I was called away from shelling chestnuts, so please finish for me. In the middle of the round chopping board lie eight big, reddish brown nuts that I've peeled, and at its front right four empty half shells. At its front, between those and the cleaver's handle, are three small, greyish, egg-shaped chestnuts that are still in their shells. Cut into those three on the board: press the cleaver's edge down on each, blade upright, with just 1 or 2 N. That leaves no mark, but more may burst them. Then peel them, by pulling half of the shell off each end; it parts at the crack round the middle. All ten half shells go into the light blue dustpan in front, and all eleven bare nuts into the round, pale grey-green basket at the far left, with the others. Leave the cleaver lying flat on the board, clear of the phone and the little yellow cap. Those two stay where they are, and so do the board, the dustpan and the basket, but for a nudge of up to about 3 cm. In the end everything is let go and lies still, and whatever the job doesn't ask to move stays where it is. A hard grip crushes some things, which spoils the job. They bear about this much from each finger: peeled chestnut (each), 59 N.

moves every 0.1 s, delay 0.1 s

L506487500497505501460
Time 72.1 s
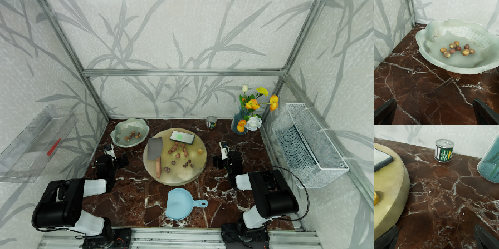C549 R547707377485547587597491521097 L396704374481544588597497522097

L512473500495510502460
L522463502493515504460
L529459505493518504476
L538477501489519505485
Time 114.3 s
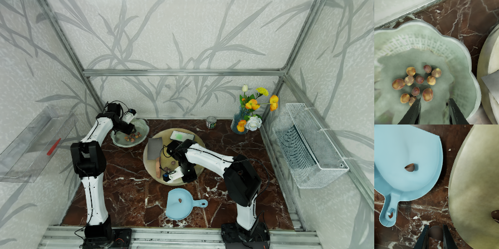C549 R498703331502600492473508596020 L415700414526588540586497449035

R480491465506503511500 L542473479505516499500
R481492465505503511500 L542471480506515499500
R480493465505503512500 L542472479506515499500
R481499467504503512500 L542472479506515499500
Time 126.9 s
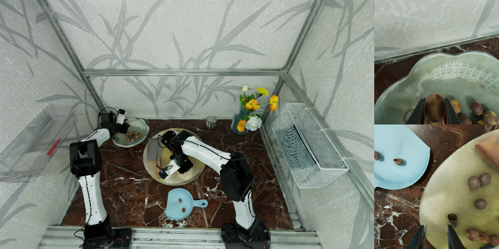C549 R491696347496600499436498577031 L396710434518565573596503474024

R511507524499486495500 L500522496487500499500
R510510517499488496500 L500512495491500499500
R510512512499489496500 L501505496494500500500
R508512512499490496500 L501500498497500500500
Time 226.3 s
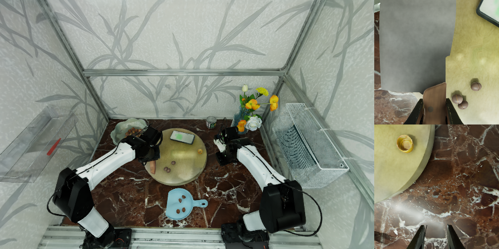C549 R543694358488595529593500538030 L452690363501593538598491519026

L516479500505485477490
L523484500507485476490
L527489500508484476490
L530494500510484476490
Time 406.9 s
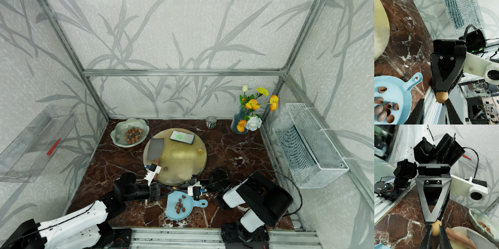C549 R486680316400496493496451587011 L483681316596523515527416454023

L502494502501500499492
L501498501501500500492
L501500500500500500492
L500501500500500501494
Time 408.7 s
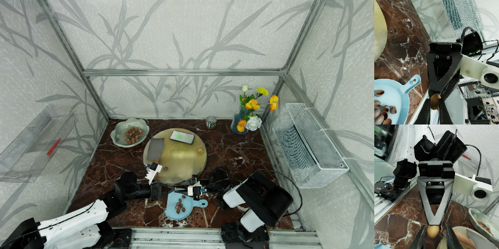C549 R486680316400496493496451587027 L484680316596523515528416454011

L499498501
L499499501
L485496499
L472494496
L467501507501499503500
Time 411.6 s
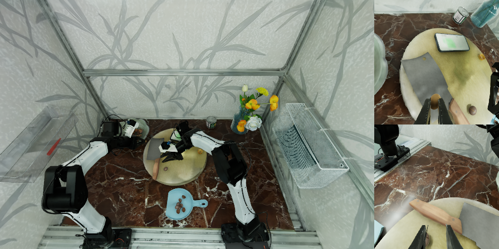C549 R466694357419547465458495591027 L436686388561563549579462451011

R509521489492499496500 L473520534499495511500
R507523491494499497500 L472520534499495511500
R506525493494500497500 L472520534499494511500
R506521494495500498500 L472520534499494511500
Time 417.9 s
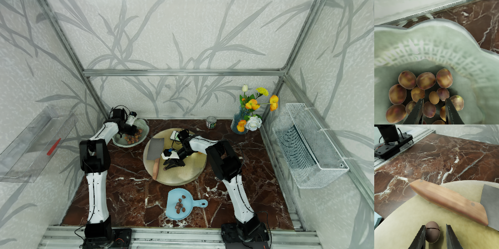C549 R468710356421548462457500590027 L409715427520584550594498466028

R503504497
hold
hold
R500498501
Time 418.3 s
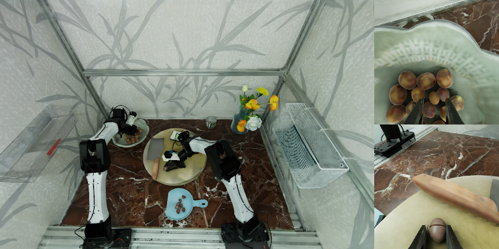C549 R469712354422548460456502590027 L409715427520584550594499466028

R499498501
R499498501
R499498502
R499499502
R499499502
R499499502
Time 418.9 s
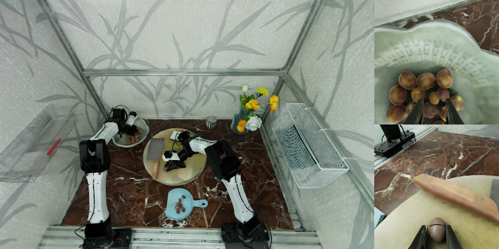C549 R469712354422548460456503590027 L409715427520584550594499466028

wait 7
R499500500
hold
hold
hold
hold
hold
R498500499
R498500499
R498500499
hold
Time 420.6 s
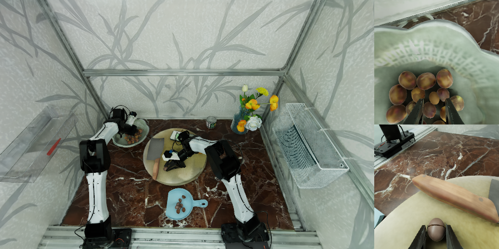C549 R468711355422548460456503590027 L409715427520584550594499466028

hold
hold
R499501500
R499502500
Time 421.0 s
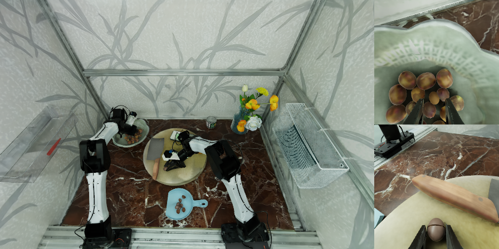C549 R468711355422548460456503590027 L409715427520584550594498466028

R500502500
R500502500
R501502499
R501502499
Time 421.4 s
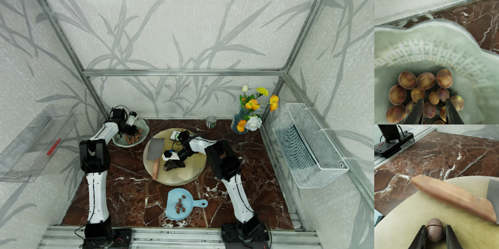C549 R468711355421548461457502590027 L409715427520584550594498466028

R501502499
R501502499
R501502499
R500502499
R500502499
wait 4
R501501499500500500492 L500485497
R501501499500500500492 L500471494
R501501499500500500484 L500456492
R501500499500500500486 L500455494
R501500499500500500487 L503441494504501497500
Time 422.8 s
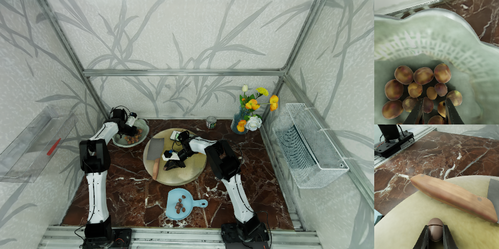C549 R468712355421548461456502590020 L410715425520586547594497466028

R501500499500500500492 L506433491504503494500
R501500499500500499492 L509428485503503491500
R501500499500501499492 L511426482503504489500
L515434473502504487500
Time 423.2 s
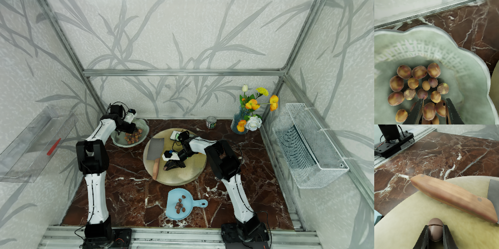C549 R468712355421547461456502590020 L413703422527585546592491463028

L515441467501504487500
R500487500 L516453460500503486500
R500473500 L516463456499503486500
R500460500503502503490 L516472455498503486500
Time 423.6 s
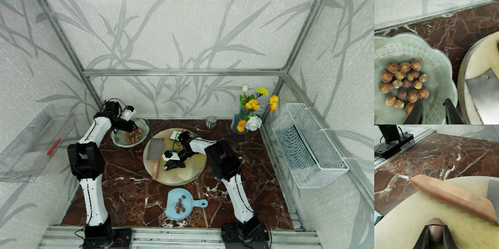C549 R469712355421547461457503590020 L419692411539582542589479459028

R499446501507503509490 L515473459500503487500
R499437497510504516490 L515472461502502487500
R500435493512505520490 L516471462503502487500
R502442486512505522490 L516469463504502486500
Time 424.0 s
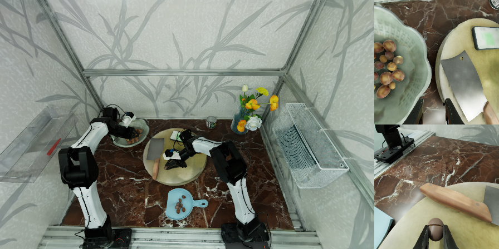C549 R471702351418546466461498592020 L424691396549579536584466458028

R503448481512505523490 L516469464504503486500
R505454477513504524490 L517471464504503486500
R505456476515504525490 L517473463503503486500
R504456475516503526490 L517475462503503486500
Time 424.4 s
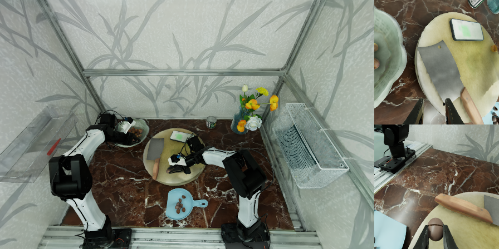C549 R476696341410537476470488595020 L430688384560573534579456457028

R504456473517503527490 L518475462503503486500
R505455473518503527490 L518475461503503486500
R506454472519503527490 L519475461502504486500
R507453473520504526490 L520475461502504485500
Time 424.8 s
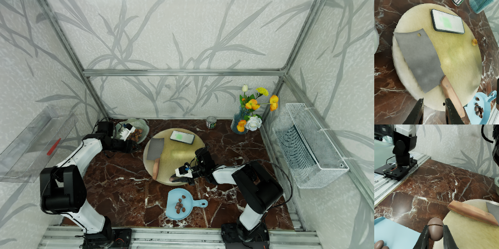C549 R481694330405526483477478595020 L434686373567567531573447456028

R508452473521505526490 L521477461502504485500
R509453473521505526490 L521478460501504485500
R510454473521506526490 L521478459501504485500
R505458484518505521490 L522478459501505485500
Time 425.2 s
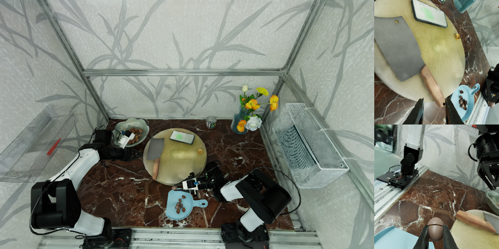C549 R485690318401510490487465593020 L440684359577557528564437456028

R501461495515503517490 L522479459501505485500
R498465504512502513490 L522479459501505486500
R499472504509501510490 L522480459501505486500
R499478503508501508490 L522480459500505485500
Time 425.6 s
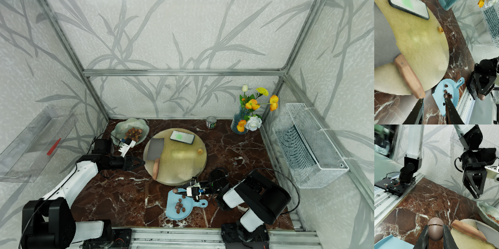C549 R486685315400502492492457590020 L446681345584548524554429455028

R499480503507501507490 L521481459500504485500
R499483502506500506490 L522482459499504485500
R499487502505500504490 L523482460500504485500
R499491502503500503490 L525482463500505485500
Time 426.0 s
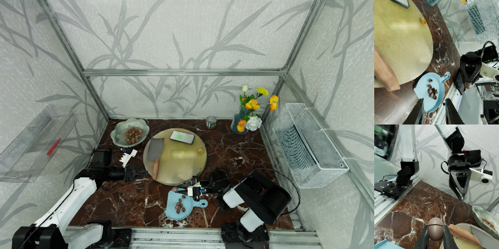C549 R486682315400498493494454588020 L452680334589540521545423454028

R499495501 L526484465499504485500
L528485469499504485500
L529485472499503486500
R499502501 L520484486501501489500
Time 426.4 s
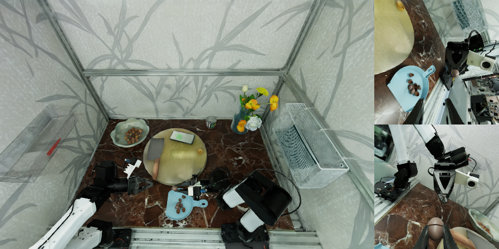C549 R486680316400496493496451587020 L462680318595527512530416455028

R499502501 L519484494502497493500
R499503500 L519486498504495495500
R500503500 L521489496504496497500
R500503500 L514490500504495497500
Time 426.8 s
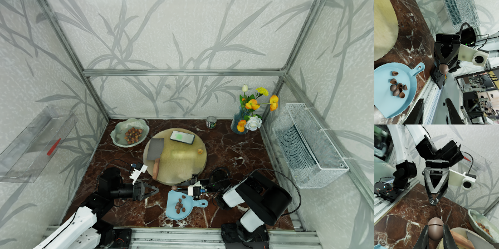C549 R486679316400495493496451587020 L469680313597524508525414455028

R500503500 L511490508504494498500
R500503500 L510492510504494498500
R500503500 L511493509504495498500
R500503500 L510493508505496498500
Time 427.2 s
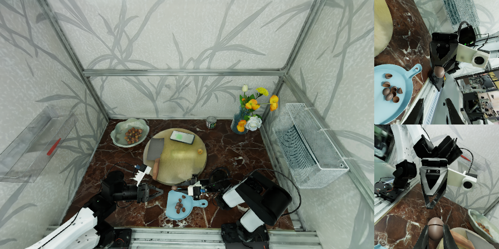C549 R486679316400495493496451587020 L472679313597523510526414456028

R500503500 L508492508505496498500
R500502500 L508491507505496497500
L508491507505497497500
L507491507505497497500
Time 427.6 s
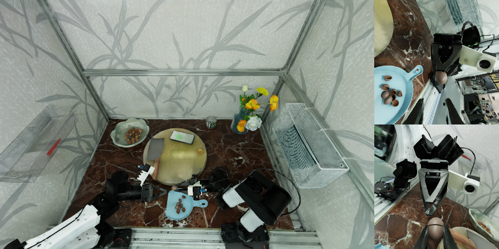C549 R486680316400496493495452587020 L476681314596525511527414456028

L504490506505497497500
L502489505505497497500
L501489505505497497500
L500490504504498497500
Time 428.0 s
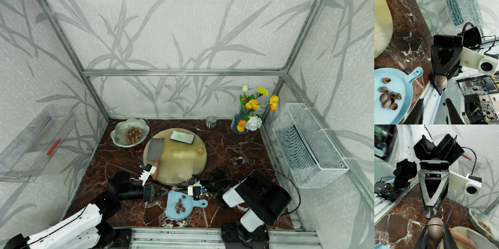C549 R486680316400496493495452587020 L477681315596524512527414456028

L500490503504498497500
L500491503504498498500
L499492503503499498500
L500494502503499498500
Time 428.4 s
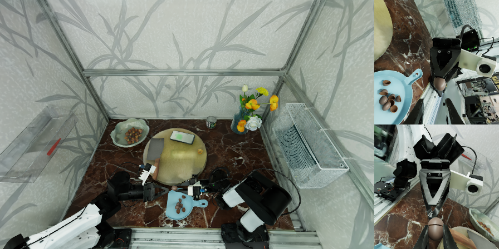C549 R486680316400496493495452587020 L477680315596523514527415455028

L500495501
L500497500
hold
hold
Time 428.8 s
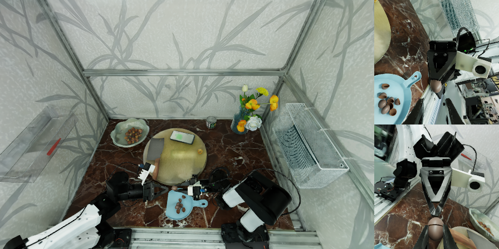C549 R486680316400496493495452587020 L477678316597521515526416453028

hold
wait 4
L504501501
L507502501
L510503502
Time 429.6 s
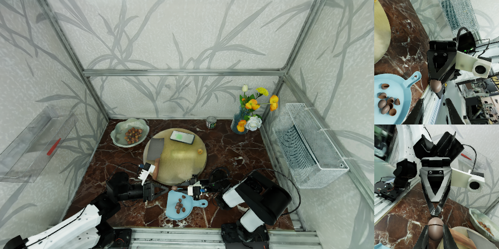C549 R486680316400496493495452587020 L477679315597522514526415454028

L511501504
L508498504
L508496505
L508494505
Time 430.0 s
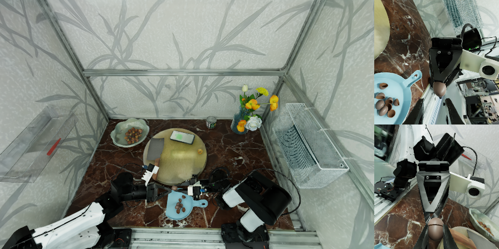C549 R486680316400496493495452587020 L480681315596523514527415455028

L508495505
L509494505
L510493506
L510492506
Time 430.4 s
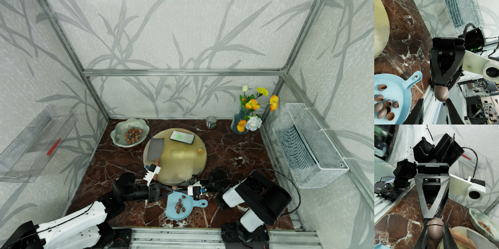C549 R486680316400496493495452587020 L482682315596523514527415455028

L507491506
L505489507
L504488507502499498500
L503489507
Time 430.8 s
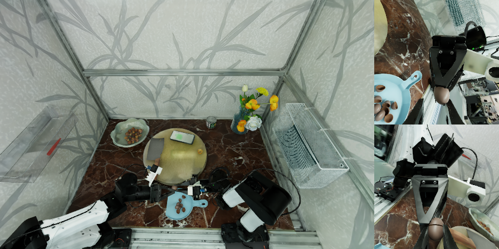C549 R485680316400496493496452588020 L483683315596524513527415455028

L503489506
L503488506
L503490505
L502494504
